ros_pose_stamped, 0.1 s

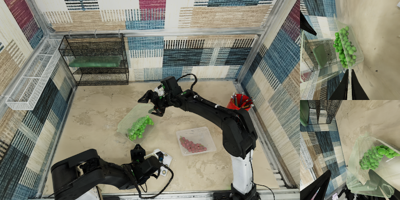R 407 79 183, 21 79 -58, -17 -55 -82, 86. L 243 124 66, 91 7 -40, -40 -1 -92, 7. Camera -113 65 878, 63 -1 -78, -3 -100 -2
right_pose: {position: {x: 0.4067, y: 0.0791, z: 0.1827}, orientation: {x: -0.880, y: 0.124, z: -0.055, w: 0.456}}
right_gripper: {position: 0.0863}
left_pose: {position: {x: 0.2425, y: 0.1244, z: 0.0663}, orientation: {x: -0.608, y: 0.575, z: -0.368, w: 0.406}}
left_gripper: {position: 0.0068}

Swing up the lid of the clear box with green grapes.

right_pose: {position: {x: 0.4315, y: 0.1116, z: 0.2138}, orientation: {x: -0.841, y: 0.206, z: -0.110, w: 0.488}}
right_gripper: {position: 0.0860}
left_pose: {position: {x: 0.2425, y: 0.1244, z: 0.0664}, orientation: {x: -0.608, y: 0.575, z: -0.368, w: 0.406}}
left_gripper: {position: 0.0026}
